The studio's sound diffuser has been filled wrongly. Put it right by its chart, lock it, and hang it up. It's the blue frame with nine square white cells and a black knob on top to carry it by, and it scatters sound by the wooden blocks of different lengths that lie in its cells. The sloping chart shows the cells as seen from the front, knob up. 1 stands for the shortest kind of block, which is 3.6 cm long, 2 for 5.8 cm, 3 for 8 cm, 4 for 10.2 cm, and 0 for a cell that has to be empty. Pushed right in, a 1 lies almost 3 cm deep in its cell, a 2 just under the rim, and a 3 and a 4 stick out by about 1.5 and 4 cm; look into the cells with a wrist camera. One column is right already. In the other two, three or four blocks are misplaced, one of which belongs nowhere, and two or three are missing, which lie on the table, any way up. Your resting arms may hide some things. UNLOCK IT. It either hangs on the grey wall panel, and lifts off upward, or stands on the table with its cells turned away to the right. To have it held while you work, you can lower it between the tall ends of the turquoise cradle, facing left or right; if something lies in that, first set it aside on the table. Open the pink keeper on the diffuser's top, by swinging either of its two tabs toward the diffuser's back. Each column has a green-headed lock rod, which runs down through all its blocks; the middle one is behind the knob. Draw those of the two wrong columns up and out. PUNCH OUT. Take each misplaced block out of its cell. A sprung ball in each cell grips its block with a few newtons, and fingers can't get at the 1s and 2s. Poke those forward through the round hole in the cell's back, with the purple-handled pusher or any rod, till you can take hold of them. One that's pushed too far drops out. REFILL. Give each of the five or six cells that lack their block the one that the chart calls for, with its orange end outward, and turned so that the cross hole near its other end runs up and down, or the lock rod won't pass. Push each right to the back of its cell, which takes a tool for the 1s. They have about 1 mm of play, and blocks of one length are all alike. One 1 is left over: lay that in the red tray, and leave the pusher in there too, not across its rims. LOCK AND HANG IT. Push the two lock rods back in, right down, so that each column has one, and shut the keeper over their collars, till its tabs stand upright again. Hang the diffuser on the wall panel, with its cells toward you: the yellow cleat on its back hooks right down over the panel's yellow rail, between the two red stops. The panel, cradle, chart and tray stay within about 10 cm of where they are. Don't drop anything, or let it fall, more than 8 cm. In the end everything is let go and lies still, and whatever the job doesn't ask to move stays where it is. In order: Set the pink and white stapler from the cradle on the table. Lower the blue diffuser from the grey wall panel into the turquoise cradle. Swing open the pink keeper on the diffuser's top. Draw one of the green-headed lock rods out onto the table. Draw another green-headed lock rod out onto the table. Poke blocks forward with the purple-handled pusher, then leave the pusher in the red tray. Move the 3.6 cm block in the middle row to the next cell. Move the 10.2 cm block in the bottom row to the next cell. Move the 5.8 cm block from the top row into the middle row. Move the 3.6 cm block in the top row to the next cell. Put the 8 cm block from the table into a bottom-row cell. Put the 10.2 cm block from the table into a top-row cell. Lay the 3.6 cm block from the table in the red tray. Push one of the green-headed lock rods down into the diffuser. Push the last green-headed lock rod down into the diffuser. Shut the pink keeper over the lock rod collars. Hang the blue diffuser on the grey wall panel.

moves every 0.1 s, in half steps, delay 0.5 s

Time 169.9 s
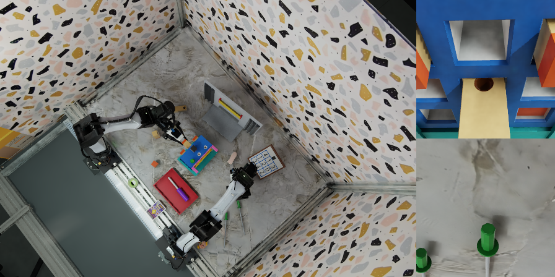C581 R537861235507590456598502519035 L475843301569542441434502425025

L523500488
L523498488
L523498488
L524498486
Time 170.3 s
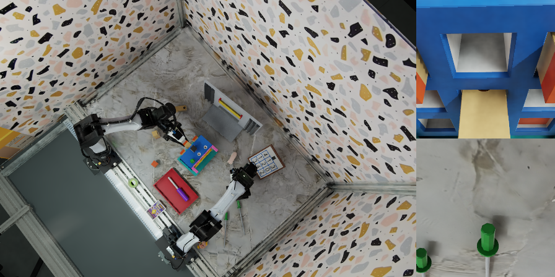C581 R537861235507590456598502519035 L477843299569542441435502424025

L520500489
L518500489
L517500491
L514500492
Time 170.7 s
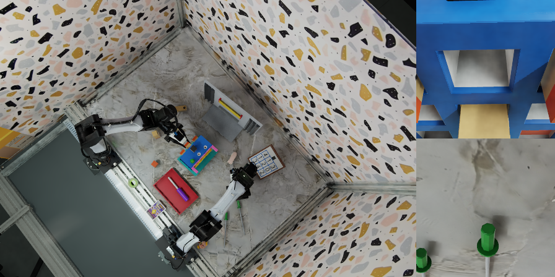C581 R537861235507590456598502519035 L478843298569542441435502424025

L514500492497506498490
L513500494496506500490
L513500494496506500490
L510498494
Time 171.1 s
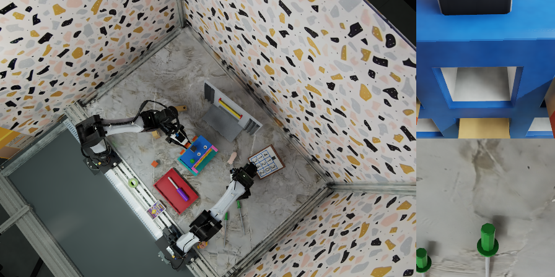C581 R537861235507590456598502519035 L480843296569542442435502424025

L509498496
L506500497
L503498499
hold
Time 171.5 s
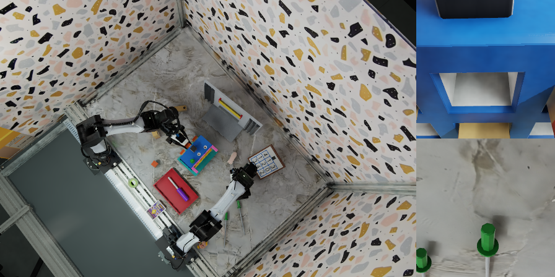C581 R537861235507590456598502519035 L480843296569542441435502424025

hold
L502500501501500498519
L502500501501500498519
L502500501501500498517
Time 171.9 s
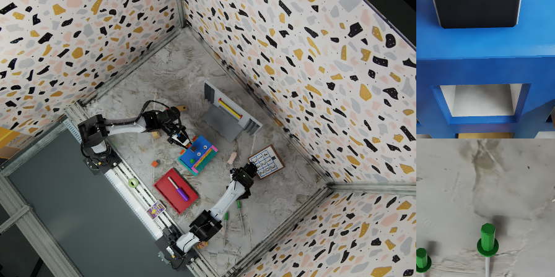C581 R537861235507590456598502519035 L481843295568541439433501426025

hold
hold
hold
L491498511499500495500
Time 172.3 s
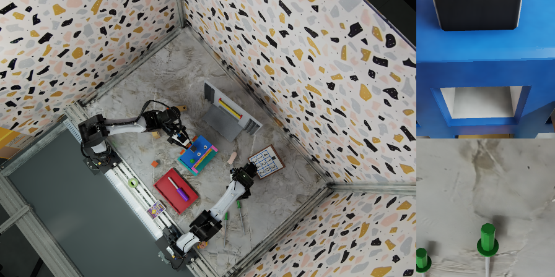C581 R537861235507590456598502519035 L481843295568541439433500426043

L480496519496502491500
L471500523494502490500
L463508529493500492500
L467508521494500494500
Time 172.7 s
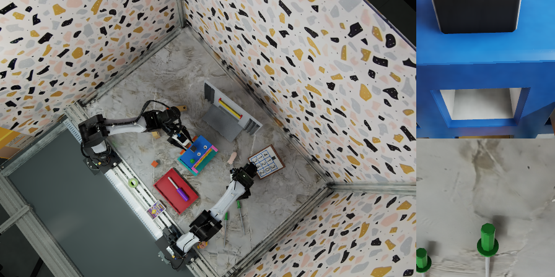C581 R537861235507590456598502519035 L481843295568541439433501426043

L474504513
L482498503
L484500500
L485502498500500500460
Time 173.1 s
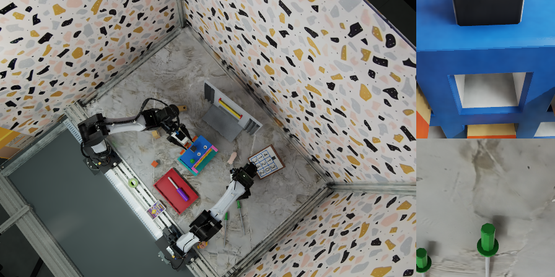C581 R537861235507590456598502519035 L479843298569537438433501426043

L486504501500500500460
L486504501500500500478
L486504501
L488502500
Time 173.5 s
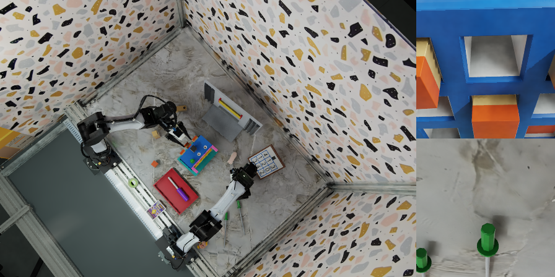C581 R537861235507590456598502519035 L478843300570534437433501426043

L493496500
L507490492
L517490487501498498500
L524496479
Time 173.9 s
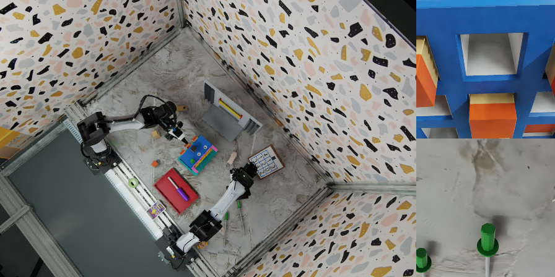C581 R537861235507590456598502519035 L477844300569534436432500426000

L529498477
L525502484
L525504489500494504500
L526506494500494504500
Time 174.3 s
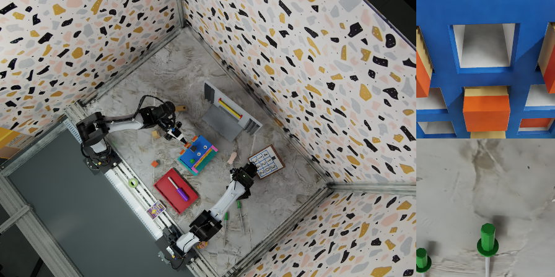C581 R537861235507590456598502519035 L477843300570534437432501426000

L527508493500494504500
L530508487
L532508484
L531508486
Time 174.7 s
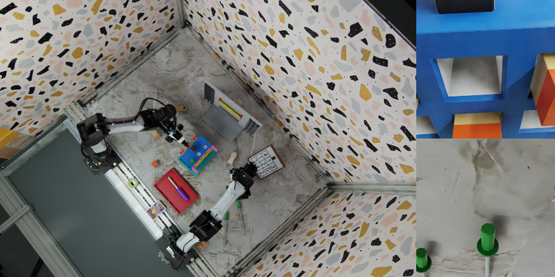C581 R537861235507590456598502519035 L479842297569533436432502427000

L529508489
L527508490
L526508492
L522508494
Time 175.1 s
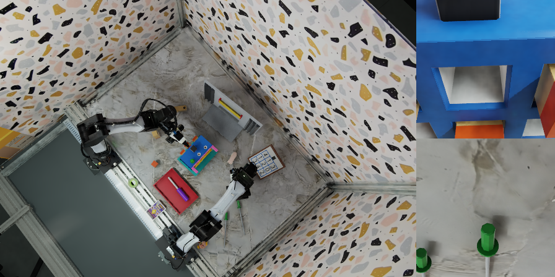C581 R537861235507590456598502519035 L480842295570533437432502426000

L522508494
L521508496
L521508496
L518508497
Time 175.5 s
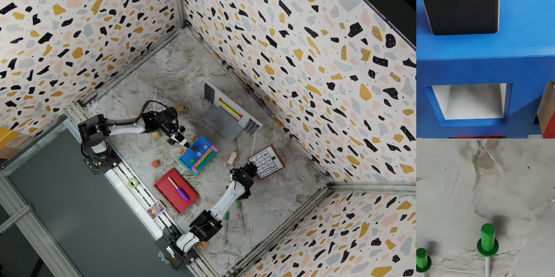C581 R537861235507590456598502519035 L481842294570533437433502426000

L511506501
L506504501
L506504501
L494506510502502501500
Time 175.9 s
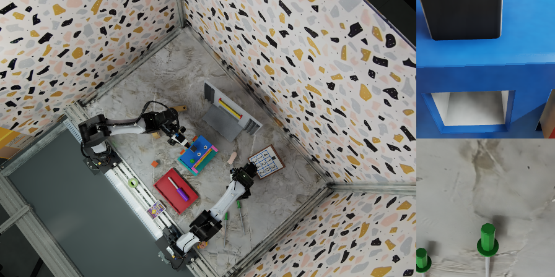C581 R537861235507590456598502519035 L482842293570533437433501426000

L480506519
L457506535
L435506548
L431496555498504503540
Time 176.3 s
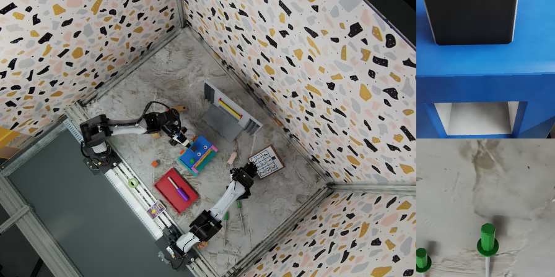C581 R537861235507590456598502519035 L483843293570533437433500426000

L435484546496506502540
L460458530495508501530
L483432525494508499505
L501414526496506495500
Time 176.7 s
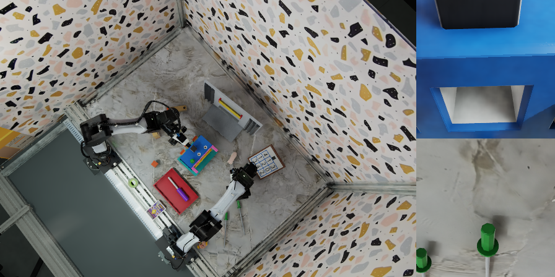C581 R537861235507590456598502519035 L481844298571535438434501425000

L507414525494506494500
L499438518494506499500
L495456513493504500500
L488480509492504502500
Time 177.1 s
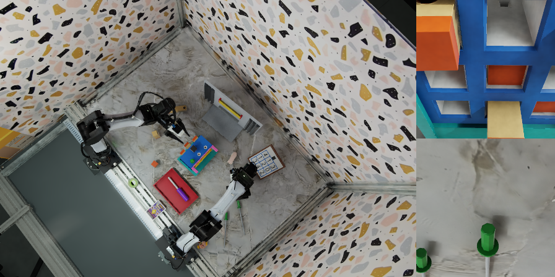C581 R537861235507590456598502519035 L477842306570536439434499424043

L486492508491504504500
L484498507492504502500
L485498505495504501500
L485496503495504501500
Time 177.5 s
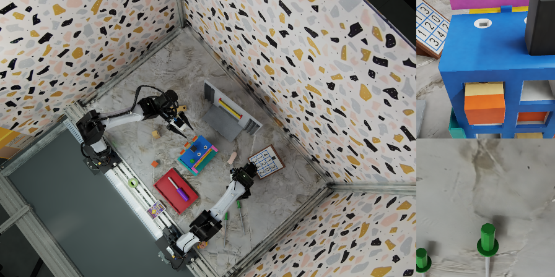C581 R537861235507590456598502519035 L482828310572534439434505425043

L485496503495504501500
L485496503495504501500
L485498503495504501500
L487498502
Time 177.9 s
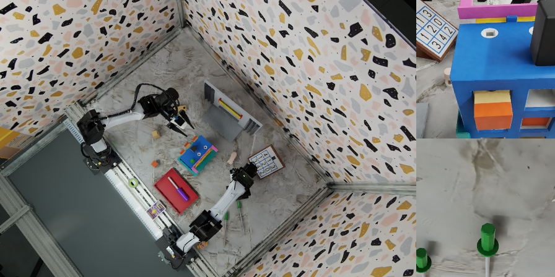C581 R537861235507590456598502519035 L482828310571534439434503425043

L490498501
L497498498
L498498499
hold
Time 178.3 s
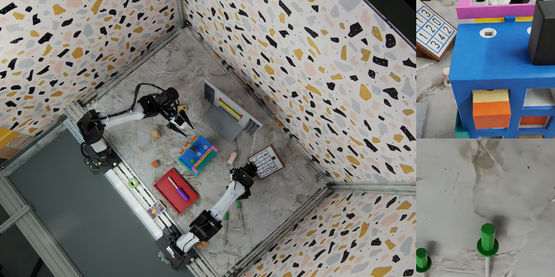C581 R537861235507590456598502519035 L481828311571534438433502425043

hold
hold
hold
L512502495501498498500
